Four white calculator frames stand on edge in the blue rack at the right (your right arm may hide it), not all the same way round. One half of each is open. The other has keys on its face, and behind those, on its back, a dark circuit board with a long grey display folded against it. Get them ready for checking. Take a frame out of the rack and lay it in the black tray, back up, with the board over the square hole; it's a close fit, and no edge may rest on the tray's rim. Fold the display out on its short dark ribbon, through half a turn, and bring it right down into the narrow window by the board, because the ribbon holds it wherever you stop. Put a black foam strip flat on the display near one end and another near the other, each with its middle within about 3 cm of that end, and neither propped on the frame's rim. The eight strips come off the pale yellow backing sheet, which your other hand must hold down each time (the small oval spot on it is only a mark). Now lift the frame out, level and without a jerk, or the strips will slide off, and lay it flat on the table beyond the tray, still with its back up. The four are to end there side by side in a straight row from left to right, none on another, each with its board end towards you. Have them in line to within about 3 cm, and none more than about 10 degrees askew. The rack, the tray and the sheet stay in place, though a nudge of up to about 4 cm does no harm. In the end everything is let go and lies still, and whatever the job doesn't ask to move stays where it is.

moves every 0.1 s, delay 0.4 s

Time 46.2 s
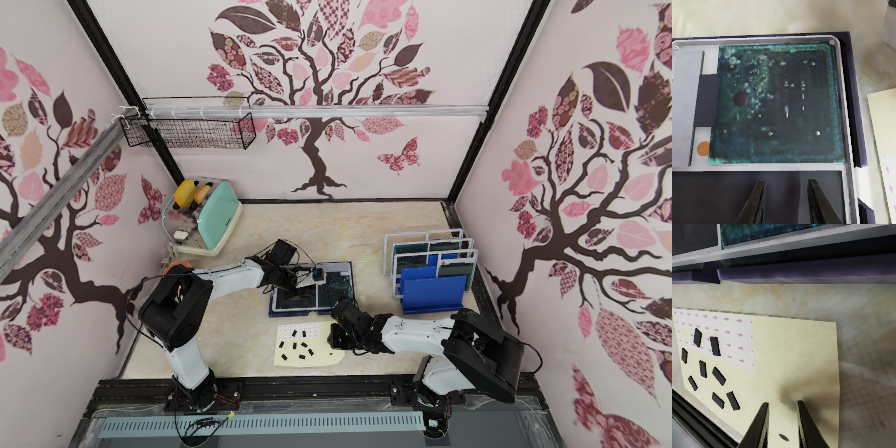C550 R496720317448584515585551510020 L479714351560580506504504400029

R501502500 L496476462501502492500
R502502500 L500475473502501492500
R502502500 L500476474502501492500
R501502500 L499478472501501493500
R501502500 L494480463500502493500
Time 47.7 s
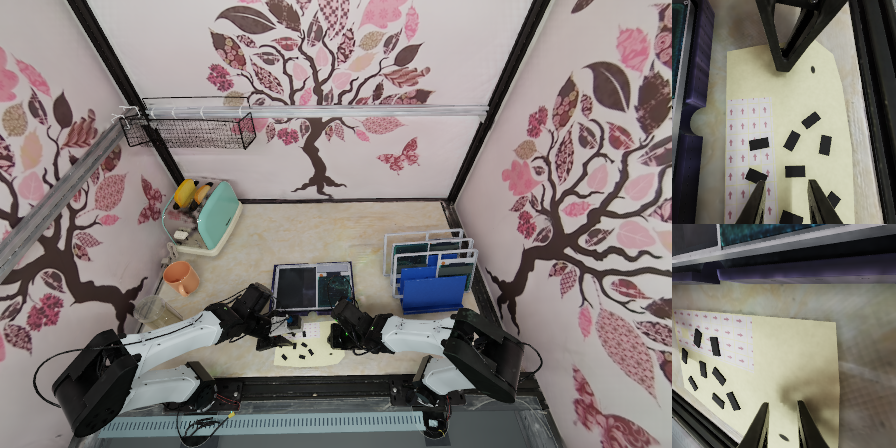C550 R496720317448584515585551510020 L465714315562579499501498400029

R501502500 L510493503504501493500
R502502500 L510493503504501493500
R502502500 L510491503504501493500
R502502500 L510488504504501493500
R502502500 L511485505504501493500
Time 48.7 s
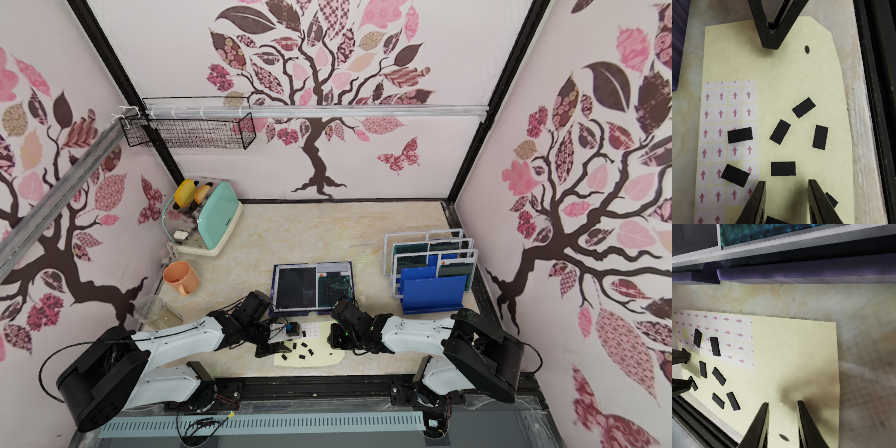C550 R496720317448584515585551510020 L465719313561579498501497400029

R502502500 L506491503502500496500
R502502500 L504494502
R502502500 L503496503
R502502500 L501497502
R502502500 L501499502
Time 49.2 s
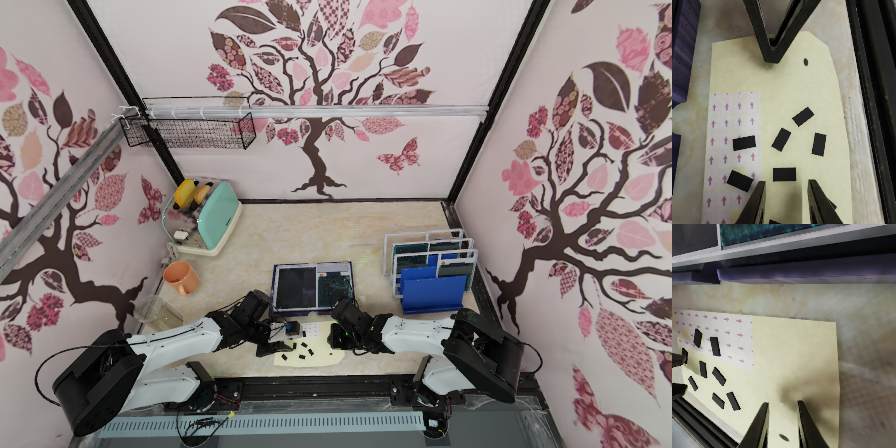C550 R496720317448584515585552510020 L466716314565576499500499400029

R502502500
R502502500
R502502500
R502502500 L500505500
R502502500 L501509500
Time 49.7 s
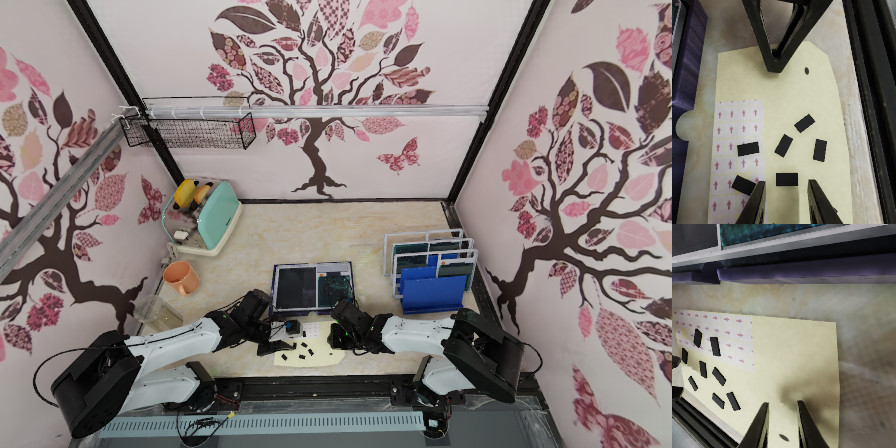C550 R496720317448584515585552510020 L467715314566575500501499400029

R502502500 L501511499
R502502500 L499514497
R502502500 L497516496
R502502500 L495517495498499503500
R502502500 L495516495498499503500
R502502500 L495514496499499503500
R502502500 L494514496499499503500
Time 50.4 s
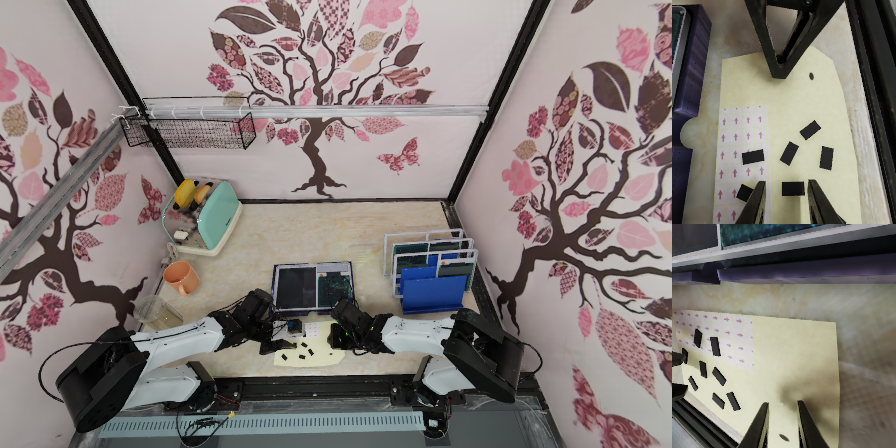C550 R496720317448584515585552510020 L469716315567574501500501400029

R502502500 L493514496499499503500
R502502500 L493513496498499503500
R502502500 L493512496498499503500
R502502500 L493511496498499503500
R502502500 L493510495498499503500
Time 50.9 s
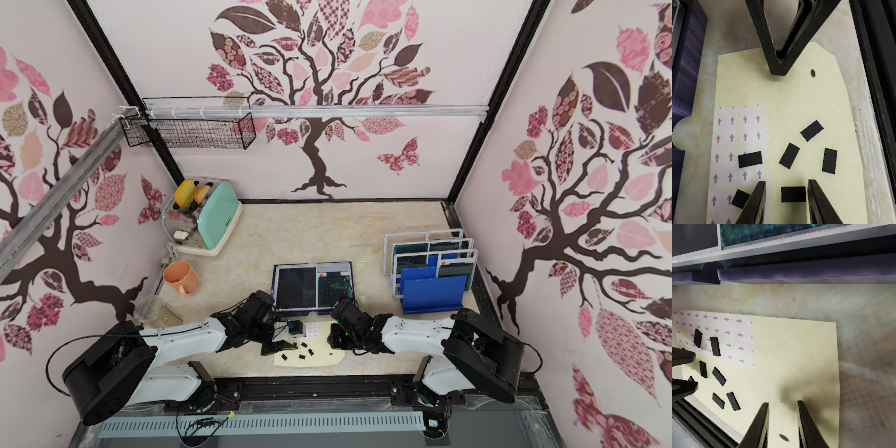C550 R496720317448584515585552510020 L469718315567574501500501400029

R502502500 L493510495498499503500
R502502500 L494509496498499503500
R502502500 L496506498
R502502500 L497503500
R502502500 L498502501
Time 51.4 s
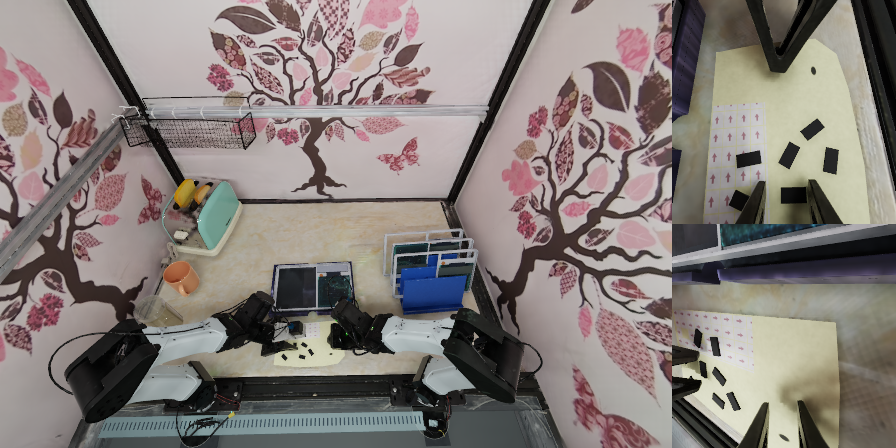C550 R496720317448584515585552510020 L469720315567574500500500400029

R502502500 L498502500
R502502500 L498502500
R502502500 L498502500
R502502500 L498502500
R502502500 L498502500
R502502500 L498501500
R502502500 L498501500
R502502500
R502502500
R502502500
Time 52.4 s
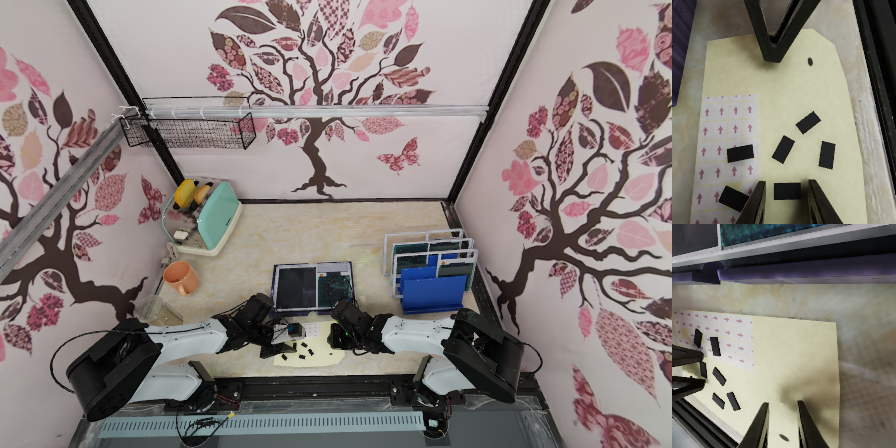C550 R496720317448584515585552510020 L468721314566575500501499400029

R502502500
R502502500
R502502500
R502502500
R502502500 L499502499
R502502500 L499503499
R502502500 L500502499
R502502500 L500502499
R502502500 L500502499
R502502500 L500502499
R502502500 L500502499
R502502500 L500502499
R502502500 L499502499
R502502500 L499502499
R502502500 L500502499500500500485
R502502500 L500502499500500500485
R502502500 L499502497499500500491
R502502500 L499502496498501501495
R502502500 L499497496
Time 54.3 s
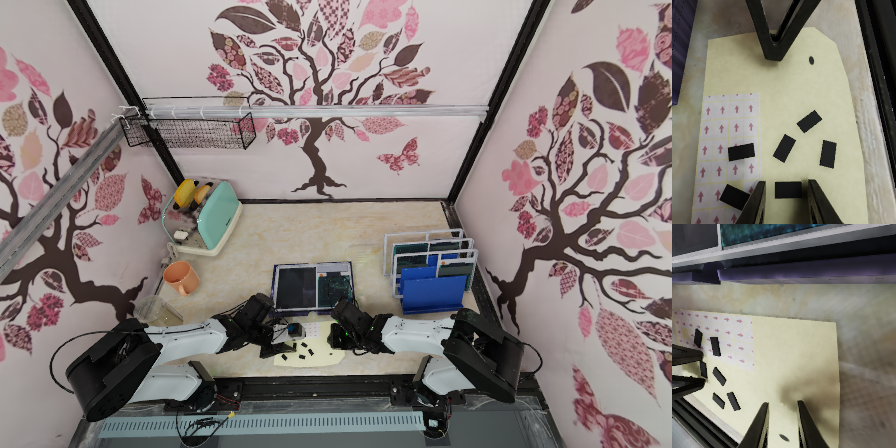C550 R496720317448584515585552510020 L468721315566575501502501400022

R502502500 L499493496
R502502500 L499482497499501500506
R502502500 L500473497
R502502500 L503464499
R502502500 L507458503501502497500
R502502500 L512459511502502496500
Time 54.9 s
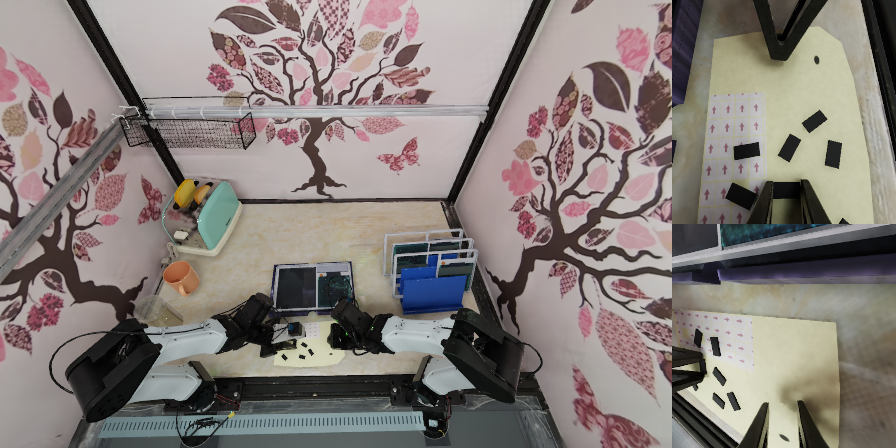C550 R496720317448584515585552510020 L467721314564577501502499400018

R502502500 L515464517502502496500
R502502500 L521473527502502496500
R502502500 L525480536503502496500
R502502500 L528483538503503495500
R502502500 L531481541505503494500
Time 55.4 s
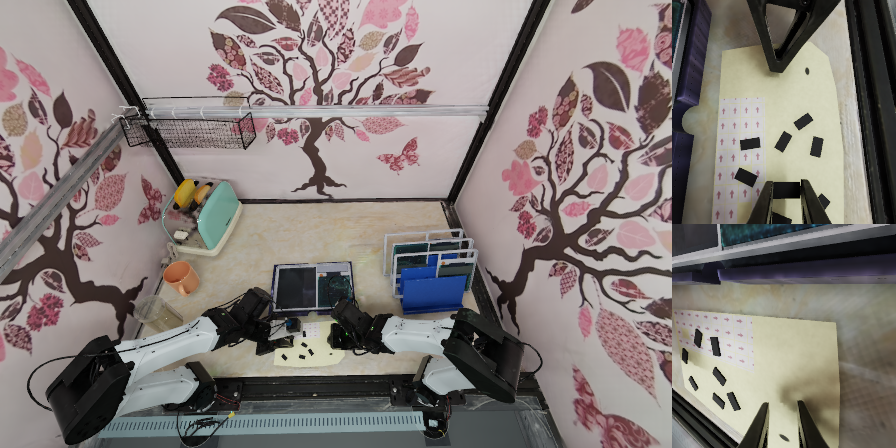C550 R496720317448584515585552510020 L467711315563578500503497400018

R502502500 L533479544507503492500
R502502500 L533478544507503491500
R502502500 L533478545507503491500
R502502500 L534478546507504491500
R502502500 L534478545507504491500
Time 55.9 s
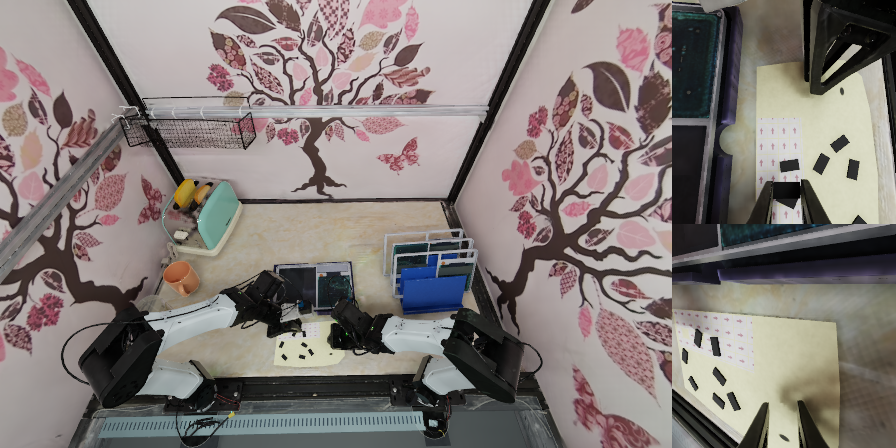C550 R496720317448584515585552510020 L474711327559580499506494400018

R502502500 L534478544507504492500
R502502500 L533479543506504492500
R502502500 L532480541505503493500
R502502500 L530481541504503493500
R502502500 L529482541504503494500
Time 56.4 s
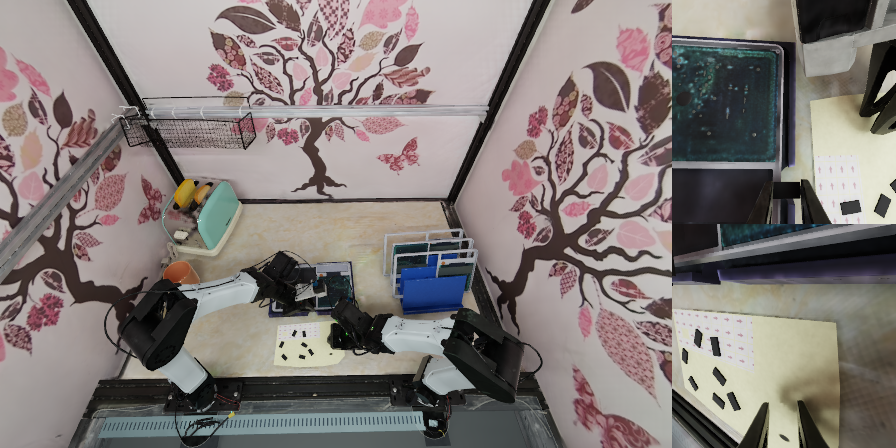C550 R495720317448584515585552510020 L483711343560580502507497400018

R502502500 L528483540504503494500
R502502500 L529483540504503494500
R502502500 L529483540503503494500
R502502500 L528483539503503494500
R502502500 L527485539503503494500
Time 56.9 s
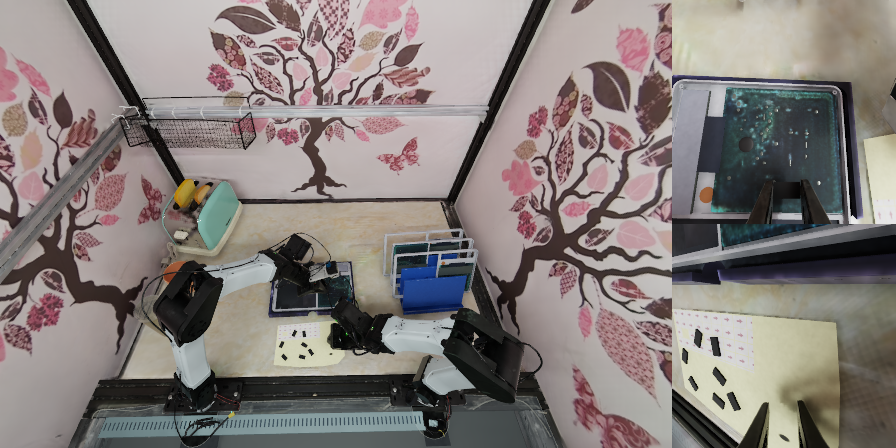C550 R495720317448584515585552510020 L493710359561579504508499400018

R502502500 L525487535503503495500
R502502500 L523488531503503495500
R502502500 L517495521502504495500
R502502500 L511500513502504495500
R502502500 L508503508502504495500
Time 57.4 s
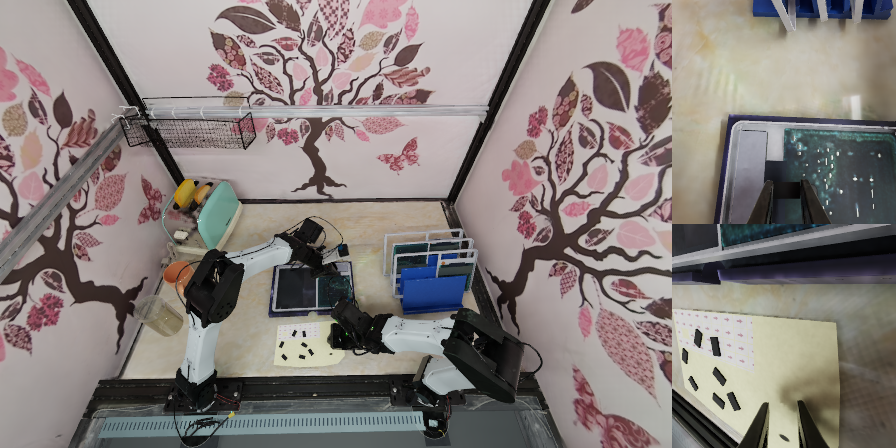C550 R495720317447584515585552510020 L502709374562578505509500400018

R502502500 L509500507503504495500
R502502500 L510494507504504494500
R502502500 L510490508505504493500
R502502500 L511488508506504493500
R502502500 L510488508505504493500
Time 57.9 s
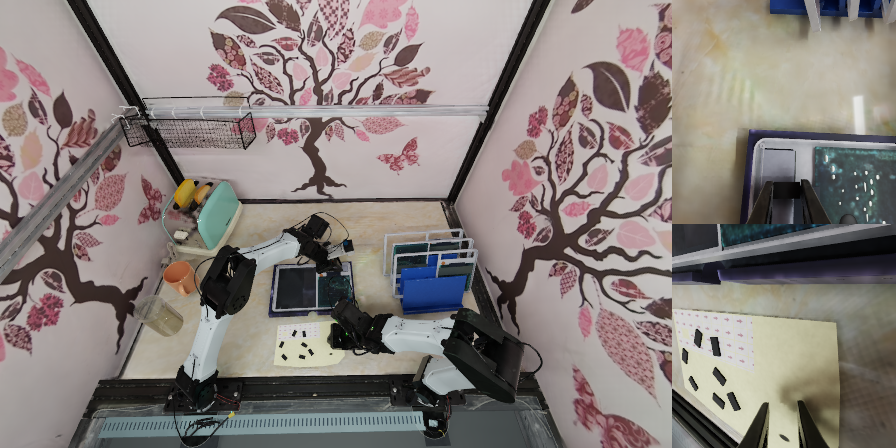C550 R495720317447584515585552510020 L503715378560580503509497400018

R502502500 L510489507505504493500
R502502500 L509489506504504494500
R502502500 L509490506504504494500
R502502500 L508491505503503494500
R502502500 L507495505503502495500
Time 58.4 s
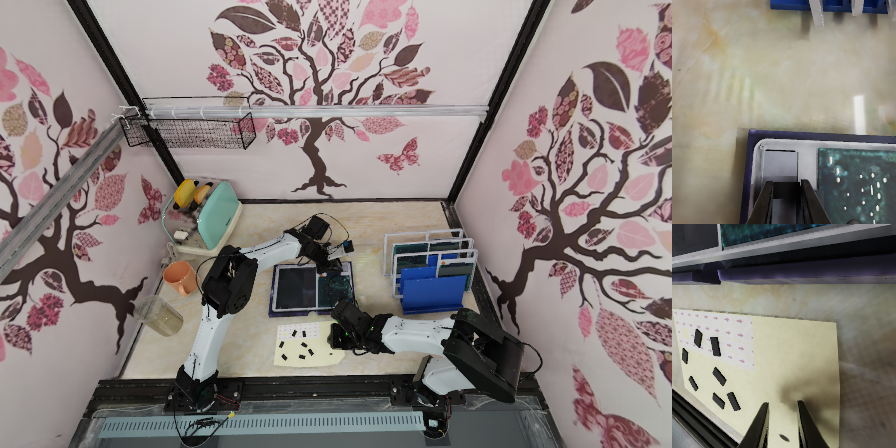C550 R495720317447584515585552510020 L504715378561579504509498400018

R502502500 L505498504502501496500
R502502500 L503503502
R502502500 L501508500
R502502500 L500510499
R502502500 L499509498
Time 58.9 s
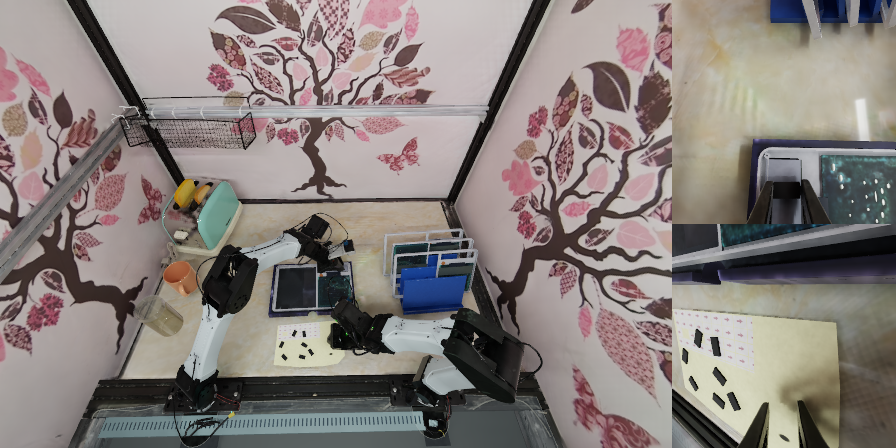C550 R495720317447584515585552510020 L506713380565576505507501400018

R502502500 L498507497
R502502500 L498505497
R502502500 L498505497
R502502500 L498504497
R502502500 L498504497
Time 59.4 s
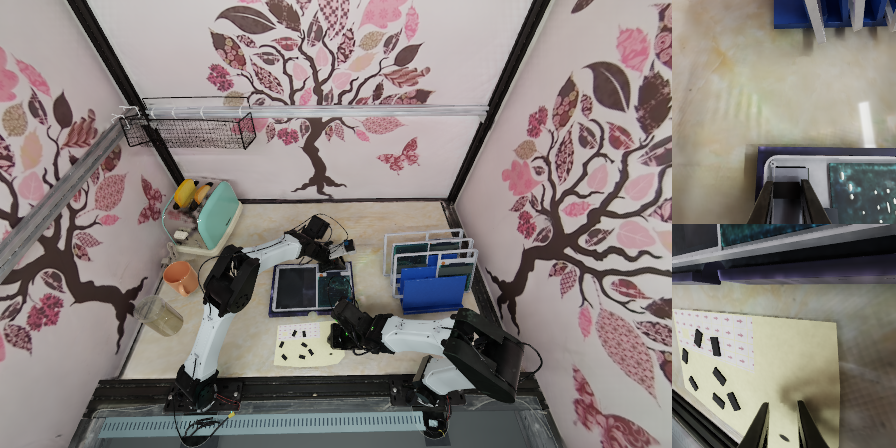C550 R495720317447584515585552510020 L507715381566575506506502400018

R502502500 L498504497
R502502500 L498504497
R502502500 L498504497
R502502500 L498504497
R502502500 L498504497
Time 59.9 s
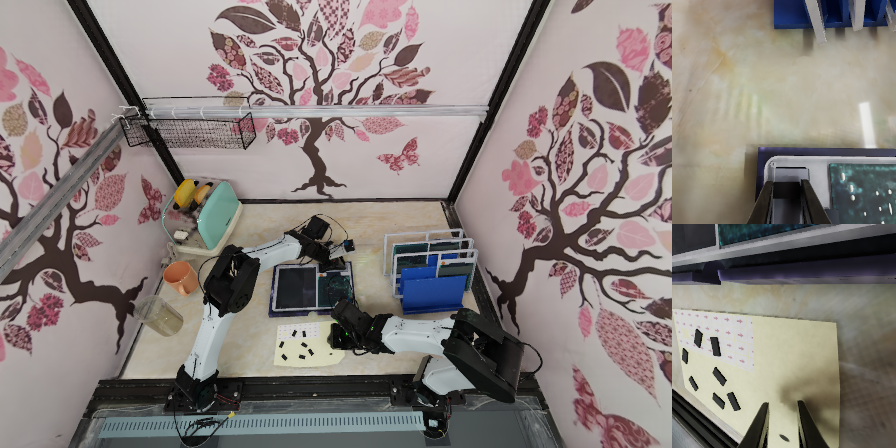C550 R495720317447584515585552510020 L507715381566574506506502400018

R502502500 L498504497
R502502500 L498503497
R502502500 L498503497
R502502500 L498503497
R502502500 L498503497
R502502500 L498503498
R502502500 L497503499
R502502500 L498499498499500502514
R502502500 L499495497499500502510
R502502500 L500493498500499502506
R502502500 L499491501502499502500
R502502500 L499487503502498502500
R502502500 L500482503502498502500
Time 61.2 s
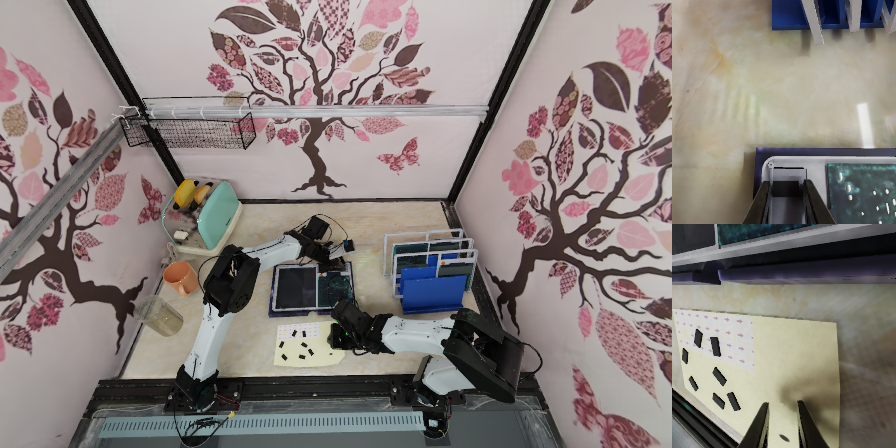C550 R495720317447584515585552510020 L507715379567574504505500400030

R502502500 L499473503502498502500
R502502500 L499464502502499502500
R502502500 L491463491503501501500
R502502500 L485464480504504499500
R502502500 L485464480506505497500
R502502500 L485465480508507495500
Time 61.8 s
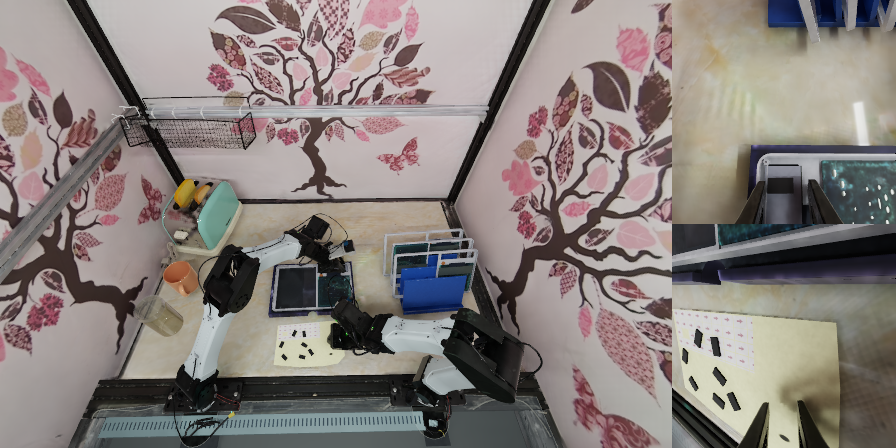C550 R495720317447584515585552510020 L506715379565576502506498400029

R502502500 L486467480509508493500
R502502500 L484471478509508493500
R502502500 L485470479510509491500
R502502500 L487468481511509490500
R502502500 L488469482511509490500
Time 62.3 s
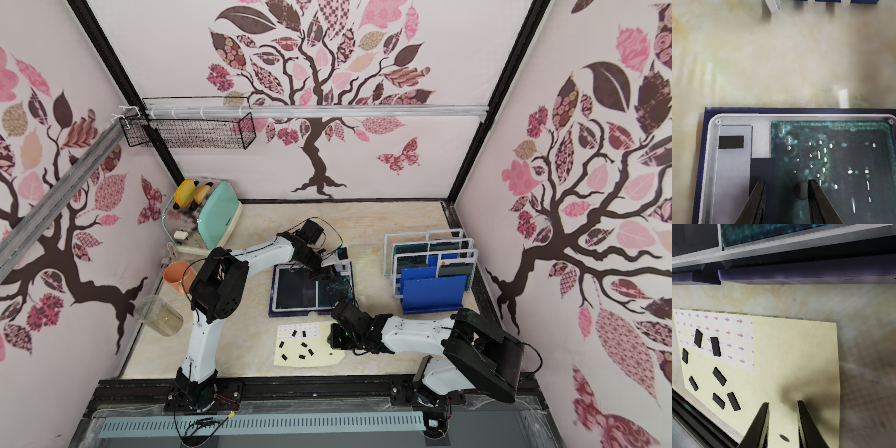C550 R495720317447584515585552510020 L496713365559580495502492400029

R502502500 L487470481510509490500
R502502500 L487471481510510490500
R502502500 L487473481509510490500
R502502500 L486475479509510491500
R502502500 L484477476508510491500
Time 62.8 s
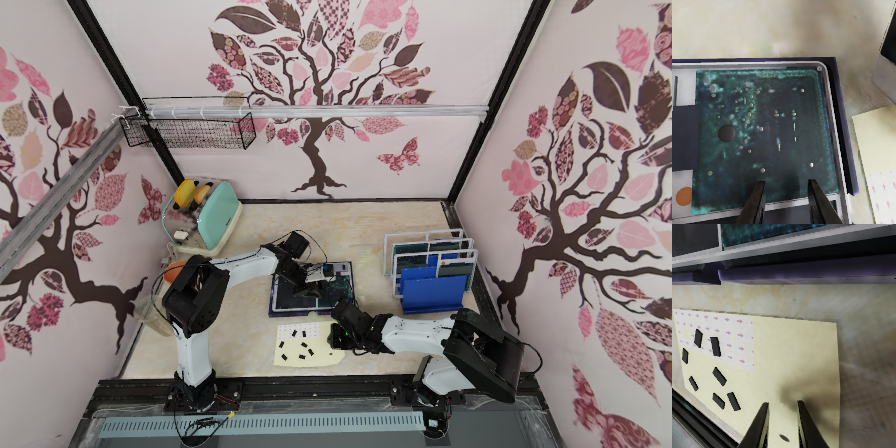C550 R495720317447584515585552510020 L485713351559580489494491401029

R502502500 L484478475508510492500
R502502500 L484479474507510492500
R502502500 L483480474507510492500
R502502500 L483481474506509492500
R502502500 L482482473506509493500
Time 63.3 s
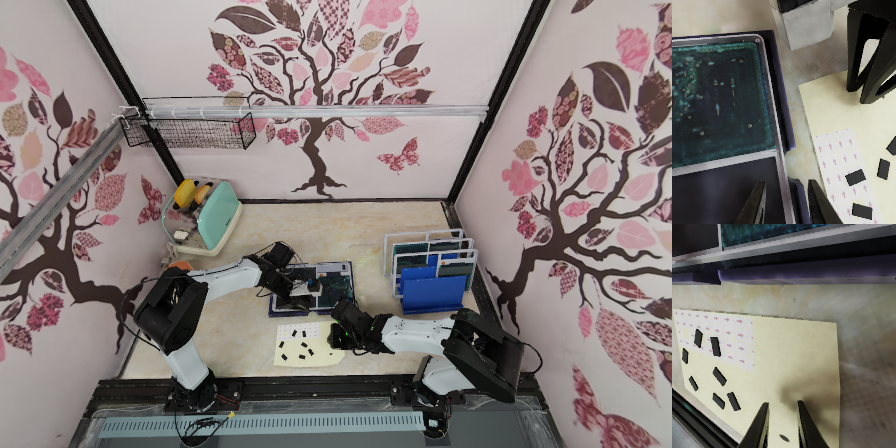C550 R495720317447584515585552510020 L474711338560579485484493402029

R502502500 L482483472506509493500
R502502500 L482484472505509493500
R502502500 L484488475505509493500
R502502500 L488491479505508494500
R502502500 L491493483505508494500
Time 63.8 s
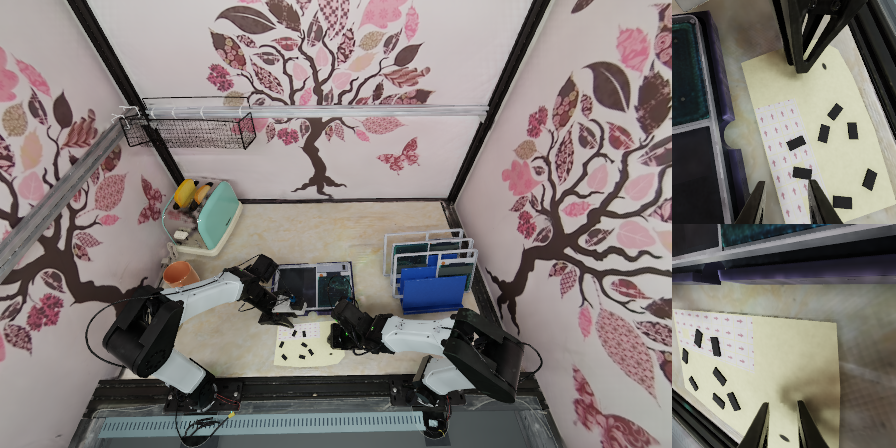C550 R495720317447584515585552510020 L464710324559578480476494403029

R502502500 L495491489505506494500
R502502500 L500494497505504493500
R502502500 L503496502505503493500
R502502500 L505498505505502493500
R502502500 L507498509506502493500
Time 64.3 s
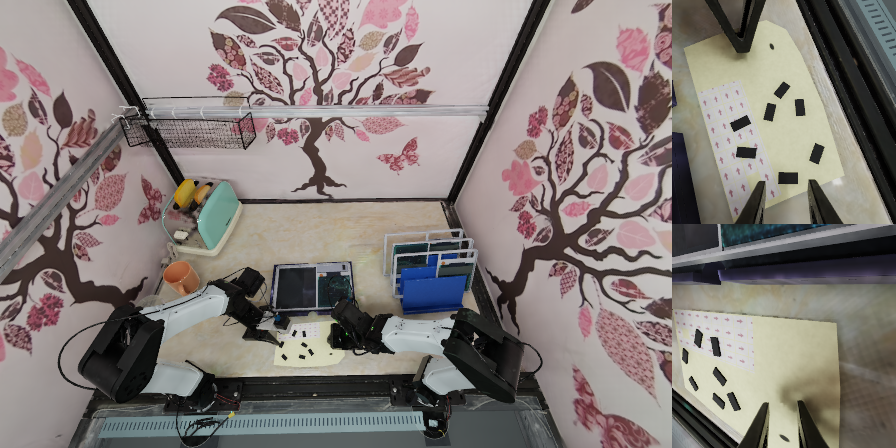C550 R495720317447584515585552510020 L457712315558578476469493405029

R502502500 L508498510506502493500
R502502500 L509498510506502494500
R502502500 L509498510506501494500
R502502500 L508496510506501494500
R502502500 L508494510505501494500
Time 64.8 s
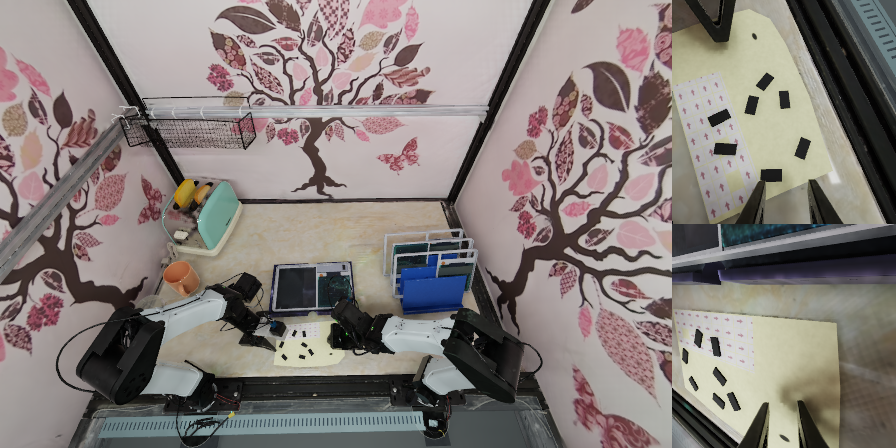C550 R495720317447584515585552510020 L456715312558577474468492406029

R502502500 L509492510505501494500
R502502500 L509491510505501494500
R502502500 L509490510505501494500
R502502500 L508490510505501494500
R502502500 L507491509505501495500
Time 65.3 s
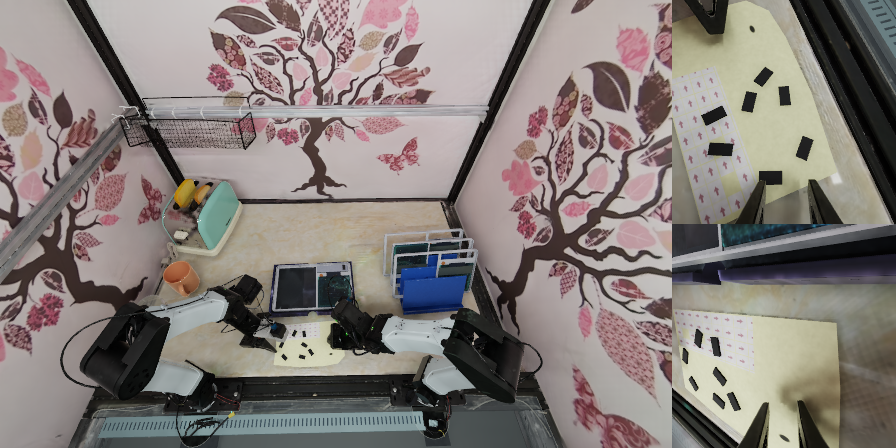C550 R495720317447584515585552510020 L456717312558577474468493406029

R502502500 L506492508504501496500
R502502500 L505493507504500497500
R502502500 L504494506503500498500
R502502500 L502496503
R502502500 L500499501
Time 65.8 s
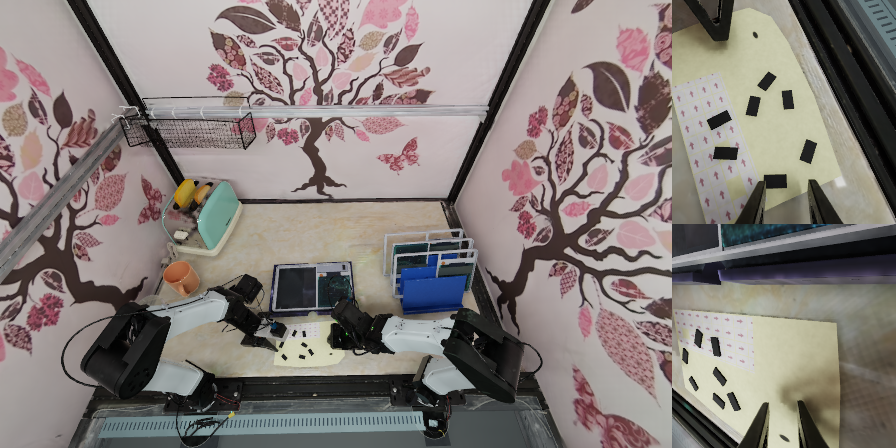C550 R495720317447584515585552510020 L457716313560576475467496406029

R502502500 L499500500
R502502500
R502502500
R502502500 L498506499
R502502500 L498510500
